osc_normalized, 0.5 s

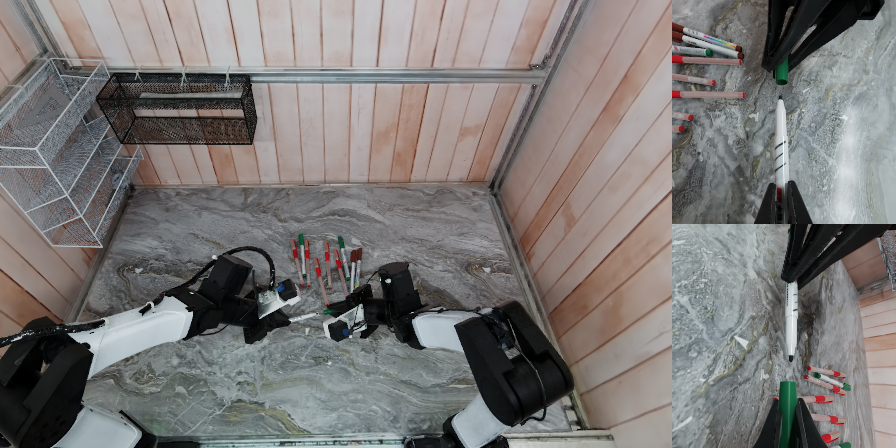R 286 -67 71, 30 81 -50, 67 19 71, 11. L 256 45 81, 17 -67 -72, -96 -26 1, 9. Camera -129 -61 878, 64 -1 -77, -2 -100 0

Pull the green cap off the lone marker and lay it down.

[-0.072, -0.069, 0.016, 0.110, 0.184, -0.369, 1.00, -0.087, 0.155, -0.045, 0.012, -0.002, 0.422, 1.00]
